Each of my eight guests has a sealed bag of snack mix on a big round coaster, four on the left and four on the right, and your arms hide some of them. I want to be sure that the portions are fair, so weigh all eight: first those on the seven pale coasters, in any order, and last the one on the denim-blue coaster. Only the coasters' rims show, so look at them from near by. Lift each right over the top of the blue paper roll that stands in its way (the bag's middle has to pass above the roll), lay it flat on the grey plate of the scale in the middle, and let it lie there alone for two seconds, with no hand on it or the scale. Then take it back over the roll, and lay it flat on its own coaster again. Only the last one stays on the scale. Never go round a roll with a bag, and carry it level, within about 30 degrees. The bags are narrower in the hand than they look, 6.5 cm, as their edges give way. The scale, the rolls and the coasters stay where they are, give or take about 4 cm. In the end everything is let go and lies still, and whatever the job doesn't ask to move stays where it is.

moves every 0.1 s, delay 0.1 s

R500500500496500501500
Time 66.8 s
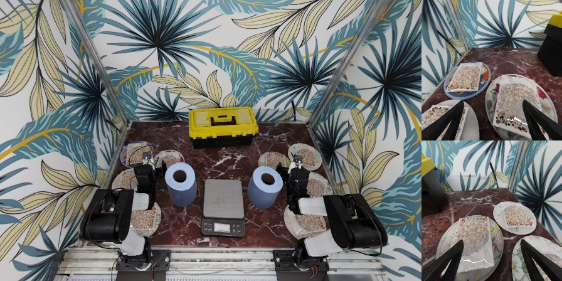C551 R598701374526535590597493475094 L431702376482536591598505517094

R501501500492499502500
R500499502486498504500
R500495505482497506500
R498499506478496507500
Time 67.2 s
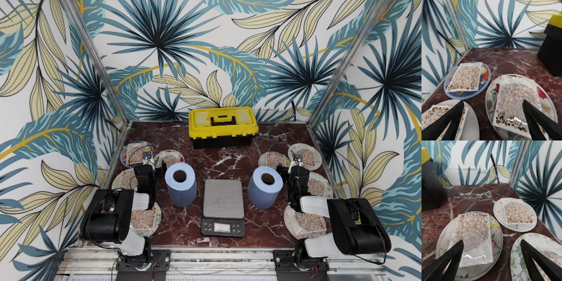C551 R598701374524543587597492477094 L431702376482536591598505517094

R495507502473495508500
R491515501470496508500
R487517502468497508500
R485519504467497508500
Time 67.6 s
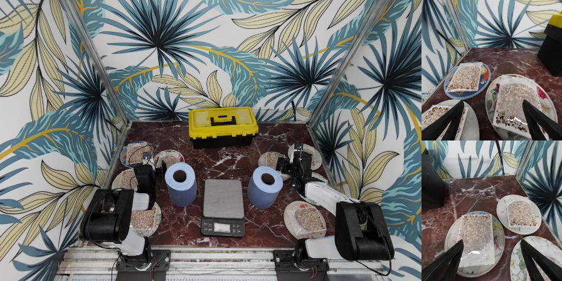C551 R597698379517563576598495482094 L431702376482536591598505517094

R484519503467498508500
R488516496475499506500
R487514494477499506500
R487513494477498505500
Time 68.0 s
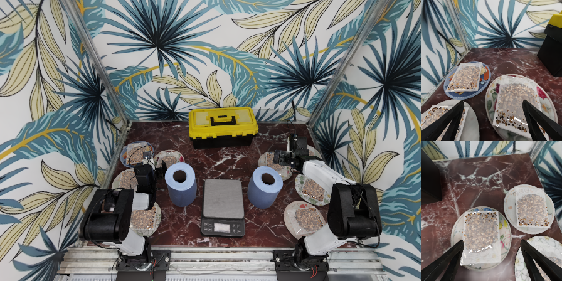C551 R594700383513579560599496484094 L431702376482536591598505517094

R488508499480498505500
R489506500484499504500
R490506495485499504500
R490506497486499503500
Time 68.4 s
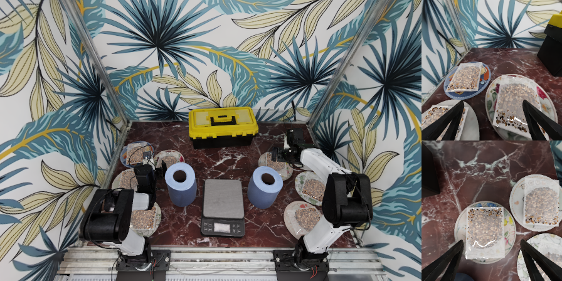C551 R592702385508589545599498486094 L431702376482536591598505517094

R490504499488499503500
R490503500489499503500
R491503499490499503500
R493502498492500502500
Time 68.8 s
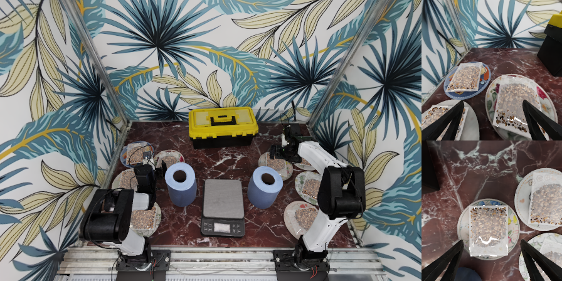C551 R590703387505593537599499487094 L431702376482536591598505517094

R495503496494500502500
R496502495496500501500
R496501497497500501500
R497500498
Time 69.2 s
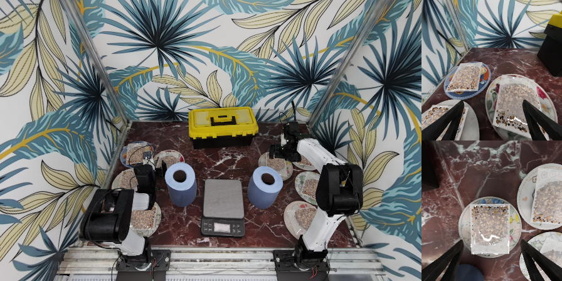C551 R589703386505594533599500487094 L431702376482536591598505517094

R497500499
R497500500
R498501500
hold
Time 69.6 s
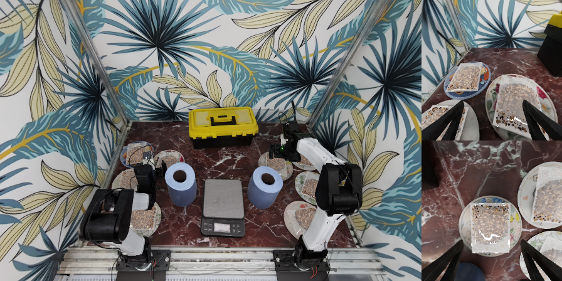C551 R589703385504595532599500487094 L431702376482536591598505517094

hold
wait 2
R499513502
R498523502500501500500
R497531502
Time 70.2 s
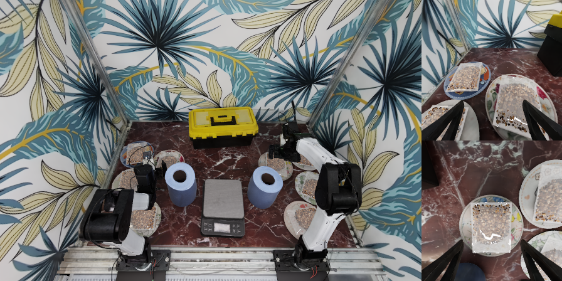C551 R588704386504595532599500487094 L431702376482536591598505517094

R498526500
R500522501
R501517502
R501518501
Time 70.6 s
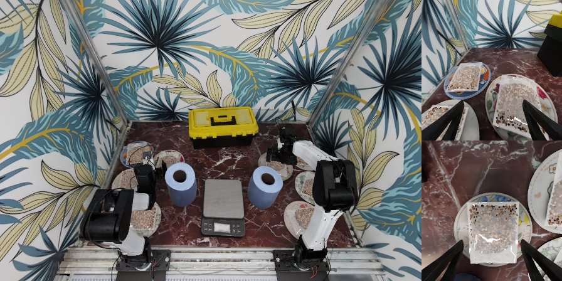C551 R587711386504595531599500486094 L431702376482536591598505517094

R501518500
R501517500
R501515499
R501514499
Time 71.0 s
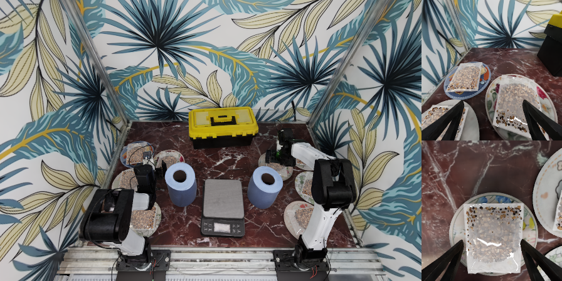C551 R587716386504595531599501486094 L431702376482536591598505517094

R502514498
R501513498
R501511497
R501508497
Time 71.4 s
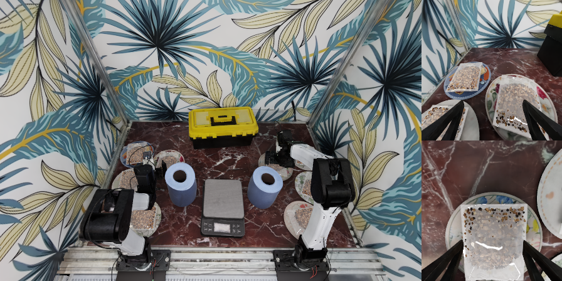C551 R587718386504595532599501486094 L431702376482536591598505517094

R502506498
R502506497
R502505497
R501503498
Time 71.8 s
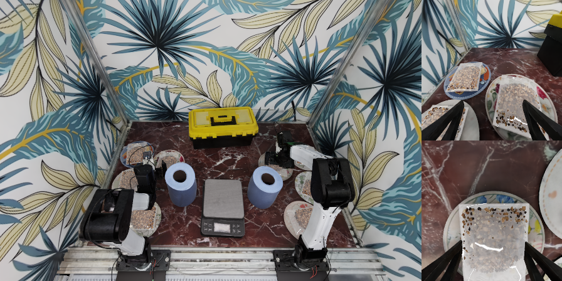C551 R587719386504595532599501486094 L431702376482536591598505517094

hold
hold
hold
hold
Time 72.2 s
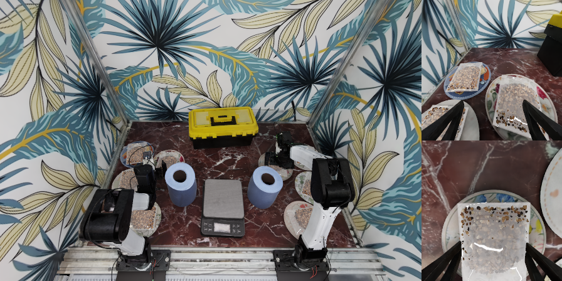C551 R587720386504595532599501486094 L431702376482536591598505517094

hold
R501501499500501499460
R501501499500501499460
R501500500500501500470
R500500500500500500486
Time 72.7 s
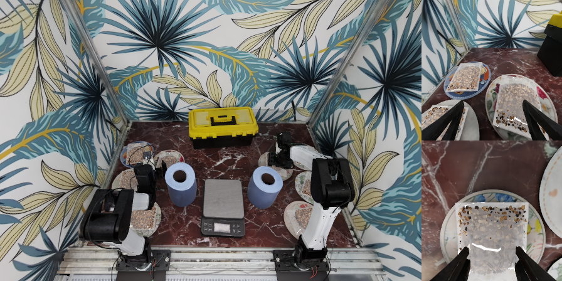C551 R588720386505595532599500486060 L431702376482536591598505517094

R500500500500500500487
R500500500500500500487
R500500500500500500487
R499487500
R499474500
R495451500499502501490
R491428502500503501490
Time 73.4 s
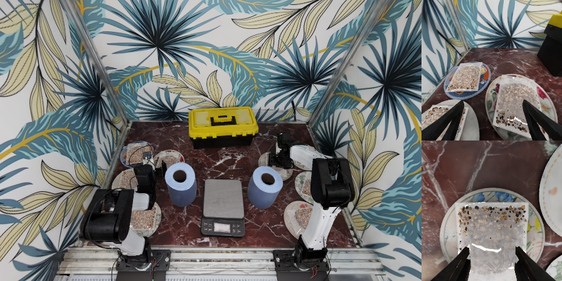C551 R588718385505596528599499485059 L431702376482536591598505517094

R486411503502504502490
R489429498503503502490
R489433490500503502490
R487437480497504502490
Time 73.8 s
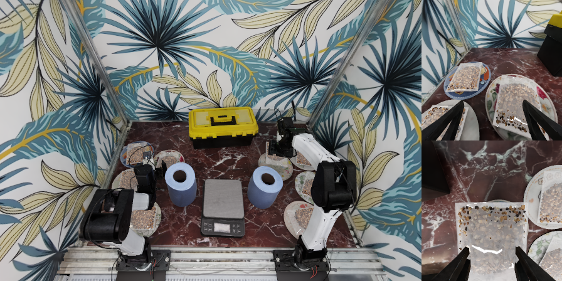C551 R583698388504595531598502483059 L431702376482536591598505517094

R481427478497504502490
R477427470499503501490
R477432458
R482447450
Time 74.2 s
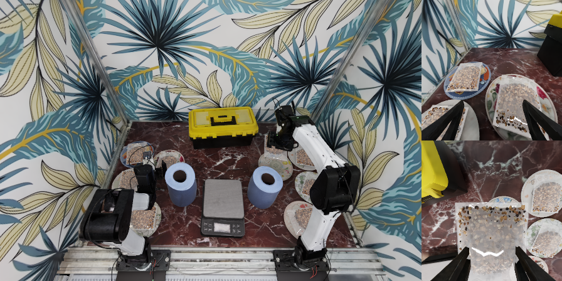C551 R575680383503595530598503481059 L431702376482536591598505517094

R486455451
R489465452501502499490
R490473453
R489481453502501498490
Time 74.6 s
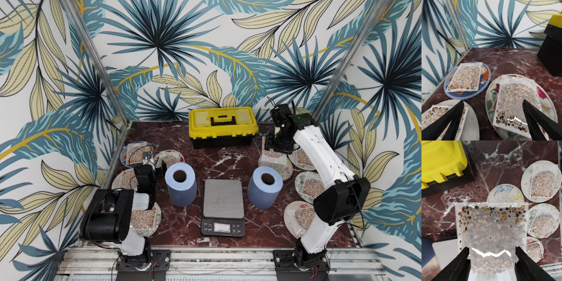C551 R569671372503596528598502481059 L431702376482536591598505517094

R488484454
R487487457503500498490
R487488458504500499490
R484490461504501499490
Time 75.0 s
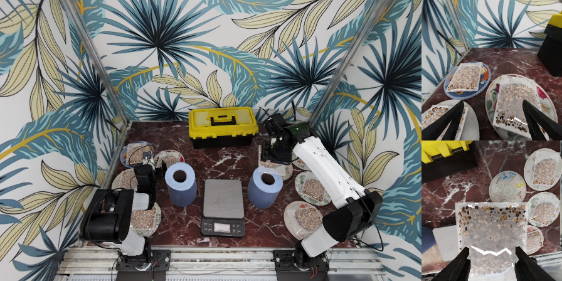C551 R562669356505596528599500485059 L431702376482536591598505517094

R482490463504502499490
R477490469504502499490
R475491473504502498490
R473491479504503498490
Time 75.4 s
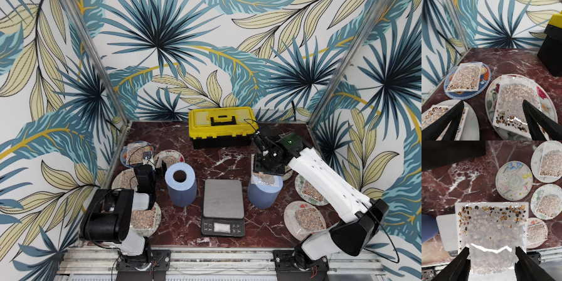C551 R552668345505595530599499488059 L431702376482536591598505517094

R471492484504503498490
R469493492503504498490
R466494497503504499490
R466498498504504499490
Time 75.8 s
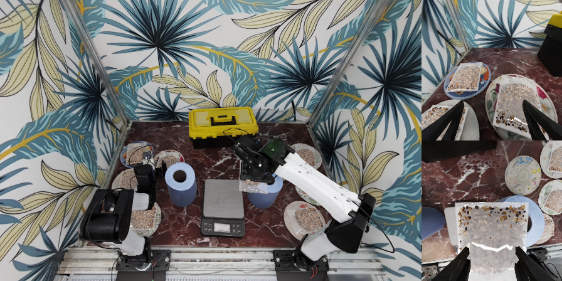C551 R539669341506595531599497489059 L431702376482536591598505517094

R467501498504503499490
R470507497504503499490
R471511499504503500490
R474517500504503501490
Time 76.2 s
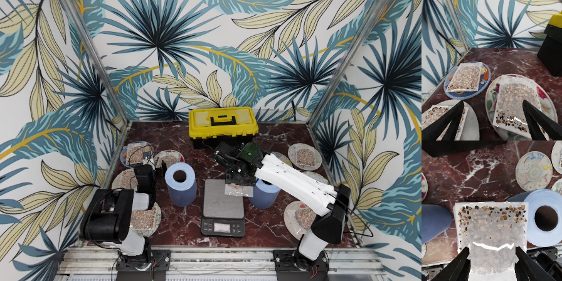C551 R529673339508595531599495489059 L431702376482536591598505517094

R475521501504502502490
R480528501503502502490
R484533500503502501490
R487535500503502502490
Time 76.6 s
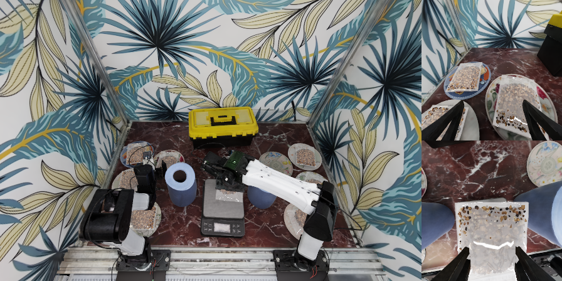C551 R521683337509595531599495488059 L431702376482536591598505517094

R488535501503502503490
R490532503503502503490
R490528504503502504490
R491523504503501504490
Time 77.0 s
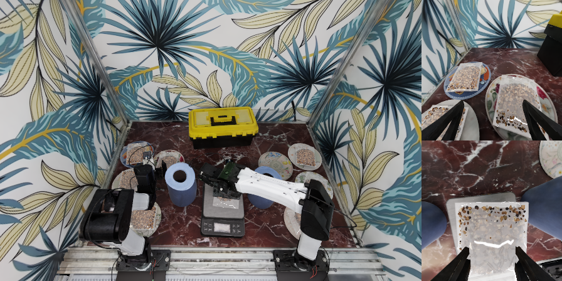C551 R519697336509595531599495486059 L431702376482536591598505517094

R493512503503501503490
R494509503502501503490
R495508503
R498510501
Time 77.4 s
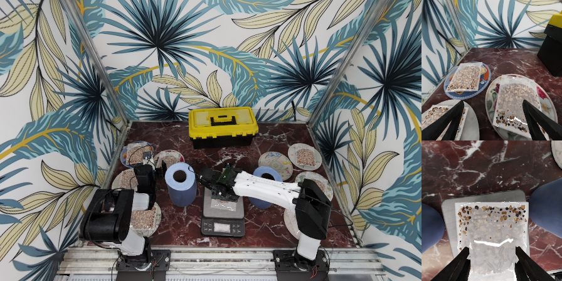C551 R518702337507595532599497485059 L431702376482536591598505517094

R499510500
R499508501
R499506501
R499506500
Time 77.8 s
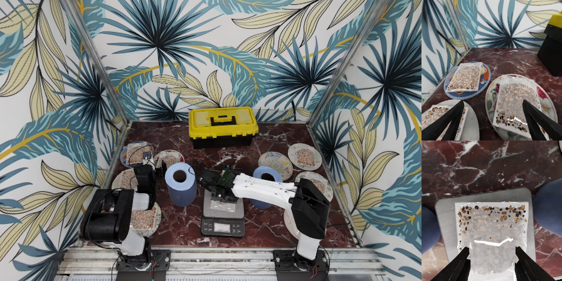C551 R517706337507594532599498485059 L431702376482536591598505517094

R500507500
R500504500
hold
hold
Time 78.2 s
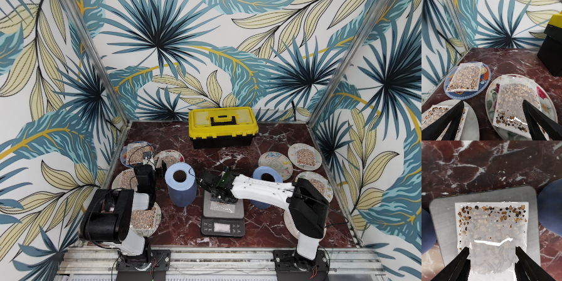C551 R517708337507594532599498485059 L431702376482536591598505517094

R500498500
R501498500
R501498500
R501498500
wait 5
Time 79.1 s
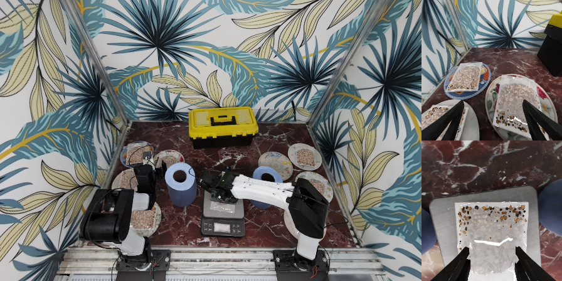C551 R517708337507594532599498485059 L431702376482536591598505517094

hold
hold
R499498501
R499498501
R499498501
R499498501
R499498501
R499498501
R499498500
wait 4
R500499501501500500536
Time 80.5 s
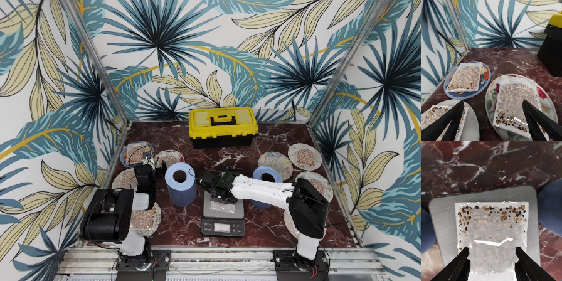C551 R517708337507595532599498485059 L431702376482536591598505517094

R500498501501500500536
R500487501501500500523 L501500501496501500500
R500477500 L501501502492502499500
R501464499 L502500504487503499500
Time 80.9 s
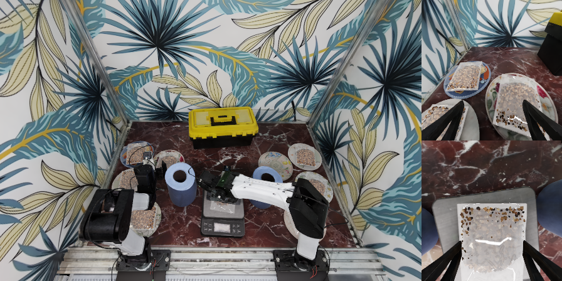C551 R517705337507594533599498485093 L431703376482540590598505517094

R503457497 L504496507485505498500
R506458496 L504499506484505498500
R509474495498500498500 L506506504478506498500
R510491494497500496500 L509510502474507498500
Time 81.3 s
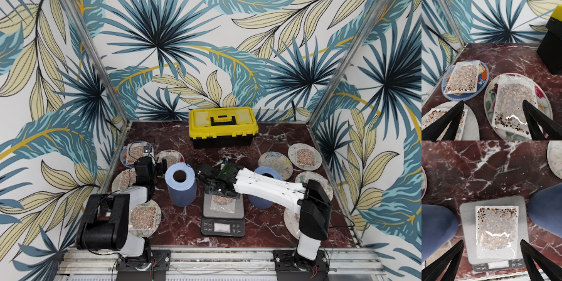C551 R515691338503593536599502486093 L432700380486551585599505513094

R510502494497500496500 L512509503472508497500
R507504496497500497500 L514512502470508497500
R504503497 L517520499467508497500
R503503498 L520522496466509497500
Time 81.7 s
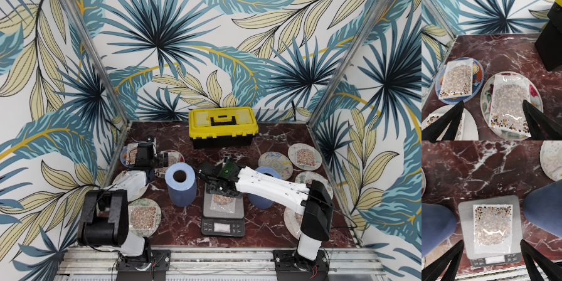C551 R517691337506594534599499486093 L434698385491566575600505507094

R502503498 L520519494467509497500
R501503499 L521516492469508497500
R501503499 L517513489475507498500
R500503499 L514512486479506498500
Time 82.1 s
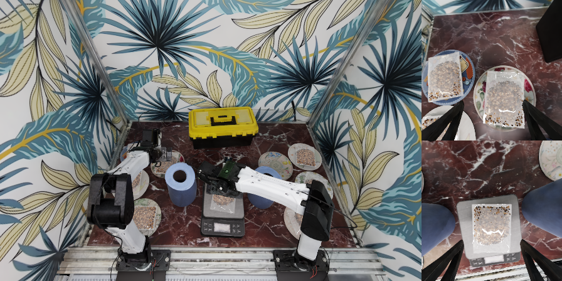C551 R517691337506594534599498486093 L439701389498584554600503499094

R500503499 L512511486482505498500
R500503499 L512508491484504498500
R500503499 L513505495486504498500
R500502499 L513504496487504498500
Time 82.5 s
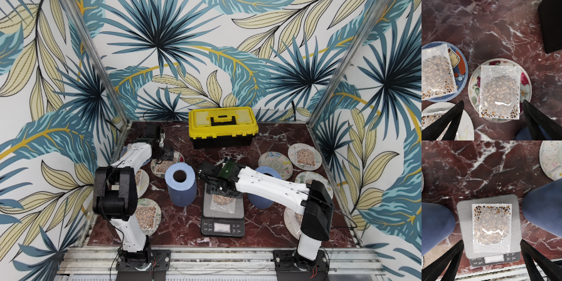C551 R517691337506594533599499486093 L441703387500591542600502496094

R501502499 L511504495488504499500
R501502500 L508504493491503499500
R501502500 L506504492493502499500
R501502500 L504504493495502499500
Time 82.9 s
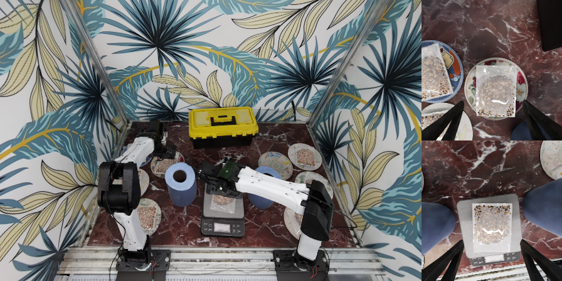C551 R517691337506594533599499486093 L443703387501593536600501494094

R500502499 L504503495496502499500
L504502496497502499500
L504501498497502499500
L503500499
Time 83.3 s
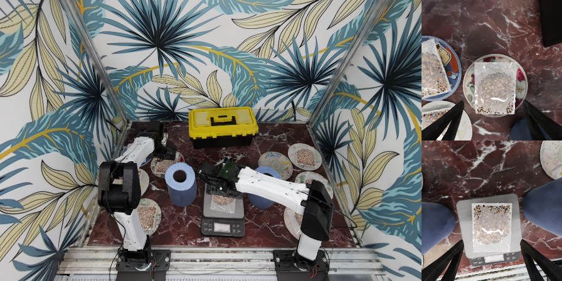C551 R517691337506594533599498486093 L444704386502594534600500494094

L502500500
hold
hold
hold
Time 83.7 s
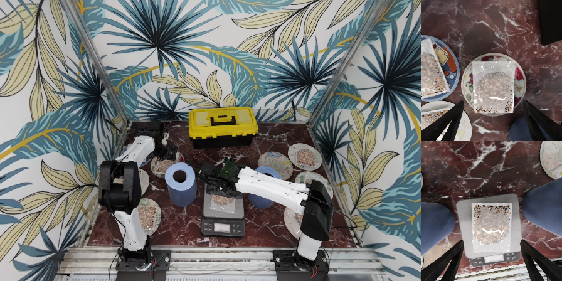C551 R517691336506594533599498486093 L444704386503595533600499492094

hold
R500514501 L501513501
R500525501 L502523502500501500500
R499530501 L502531502
R495520503 L502527499
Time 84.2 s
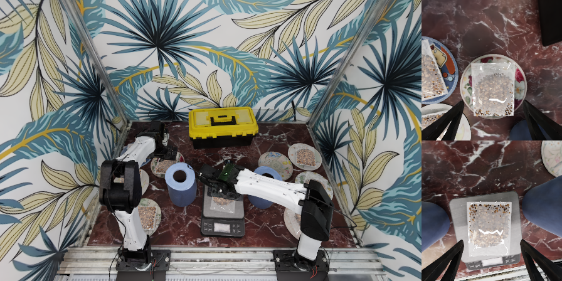C551 R519698335509595531599495486093 L445708387503595532600499492094

R492514505502500503500 L501522500
R492511505502500504500 L500517501
R494513504502500503500 L500518501
R495513503 L500519499
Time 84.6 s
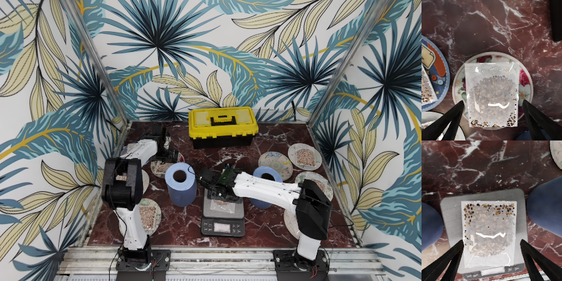C551 R518703336508595532599496486093 L445713387503595532600499491094

R494511504 L500517498
R494509504 L499515498
R495508503 L499514498
R496508503 L499515498
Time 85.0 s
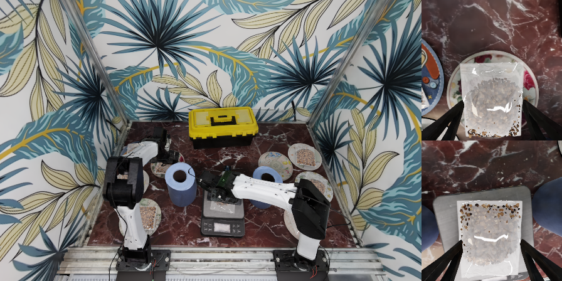C551 R518706336508594532599497486093 L445716387504594533600499491094

R497507503 L499515497
R496505503 L499512496
R497502503 L499509496
R497500503 L499506497
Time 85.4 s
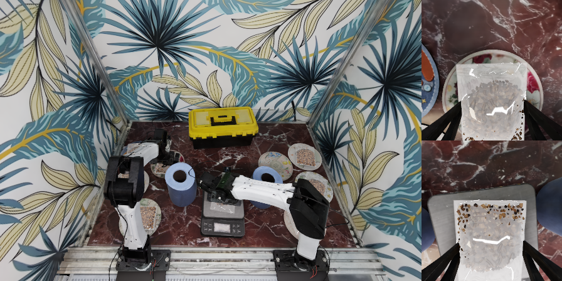C551 R518708336507594532599497486093 L445718387504594533600499491094

R498500502 L499506496
R498500502 L499506496
R498500502 L499506496
R498500502 L499503498
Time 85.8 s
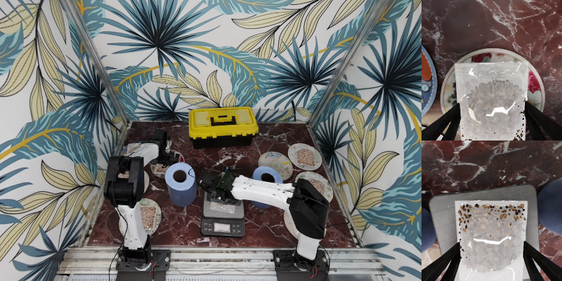C551 R517708336507594533599498486093 L445719387504595532600499491094

hold
hold
hold
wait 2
R500500500500500500460 L500500499500500501460
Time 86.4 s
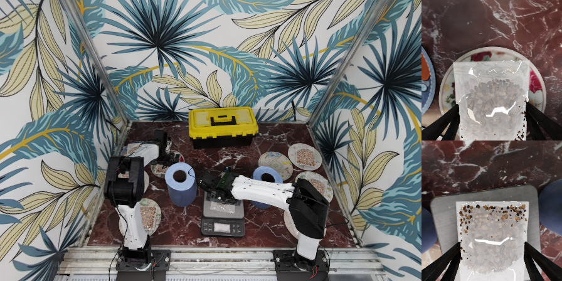C551 R517708336506594533599498486093 L445720387504594533600499491094

R500500500500500500460 L500500499500500501460
R500500500500500500471 L499500500500500500470
R501500500500500500486 L500500500500500500485
R501500500500500500487 L500500500500500500487
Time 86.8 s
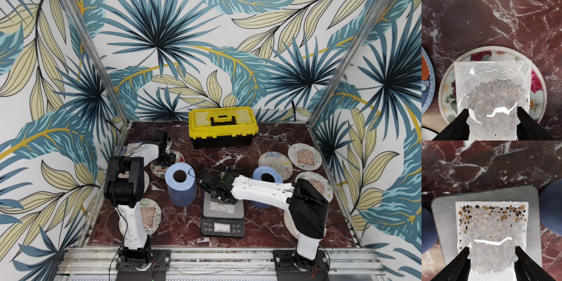C551 R517708336506594533599499486059 L445720387503594533600499491059

R501500500500500500487 L500500500500500500487
R501500500500500500487 L500500500500500500487
R501487500 L499487500
R501474500 L499474500
R503451502501499499490 L498451500
R503431505 L496429503501501499490
R512420506502498500490 L495411505503501499490
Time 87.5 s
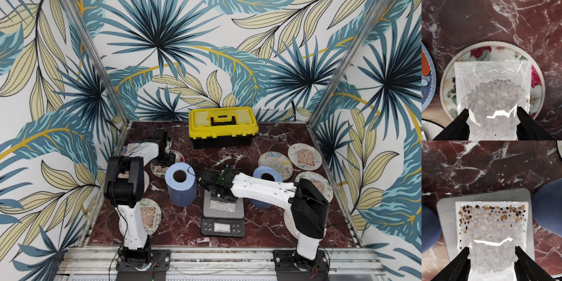C551 R517702337508594532599497486059 L445717385503596528600499491059

R516439503 L497427503503501499490
R525440501501498497490 L496431494
R535446499500498496490 L498435484497500498490
R541441502501498497490 L500425481497500498490
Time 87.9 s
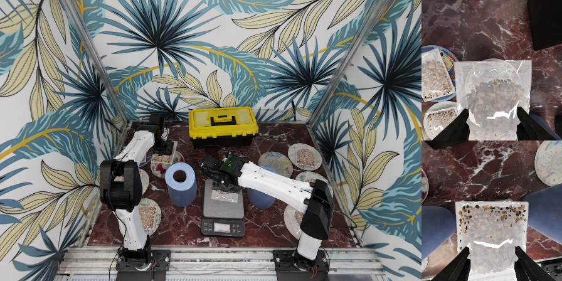C551 R520683340508594532599497486059 L445695388504595530599500490059

R543450502 L505427477
R541459499502499500490 L509437470
R534470497 L511450464
R535478498 L516458462
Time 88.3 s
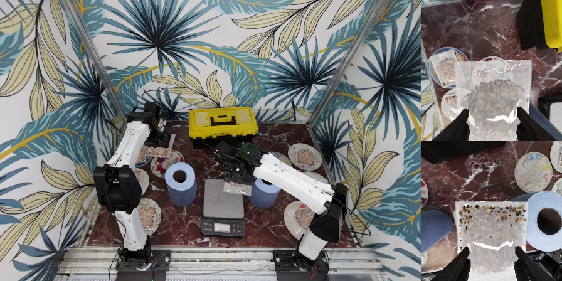C551 R532672342509594533599496485059 L446678383504596529599499489059

R539483498500498501490 L520462462
R544487500 L522468460502498500490
R544487501500499503490 L521475458502497500490
R540489505501498503490 L520484459502496501490
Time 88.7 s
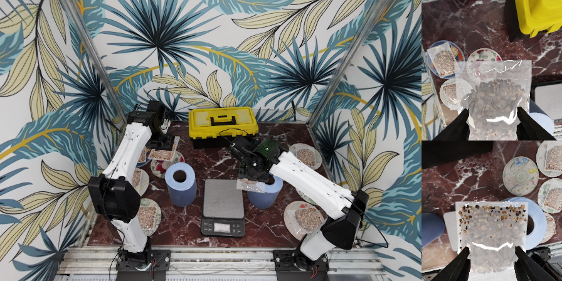C551 R544670343510594532598495483059 L453671374506596529599498486059

R536490508501498504490 L519488461502495501490
R531491516501498504490 L520490464503495501490
R527491521502497505490 L521490466504495501490
R522491528502497505490 L523490468504495500490
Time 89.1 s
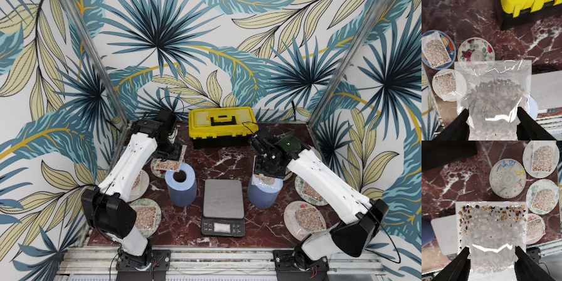C551 R560669347511595529598496479059 L463670360505596527599499485059

R518490532502496505490 L524490470505494500490
R512490537503496505490 L525489473505494500490
R509490541503496505490 L525489475505493500490
R507492542503497505490 L527488479504493500490
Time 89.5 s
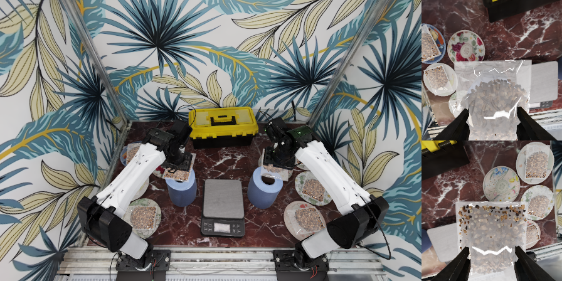C551 R567669356509596527597497477059 L472670351504596528599500484059

R507493543504497504490 L527489480504493501490
R507497542504497504490 L528489483504493501490
R508500541504497504490 L530488487504492501490
R509505539504497504490 L532491492504492501490
